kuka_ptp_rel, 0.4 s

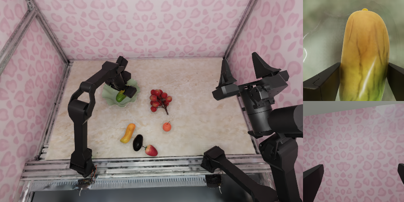R joints -28 33 76 -20 12 -5, 157 -263 570, 90 23 38, 25 -97 0, 86. L joints 28 123 101 -59 2 14, 415 137 70, 12 -9 -99, -58 -82 1, 44. Camera -170 -14 901, 53 -1 -85, -3 -100 0

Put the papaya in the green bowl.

L: PTP_REL {A1 0.14, A2 0.86, A3 -3.61, A4 4.52, A5 0.02, A6 0.14}
L: GRIP(26.3)
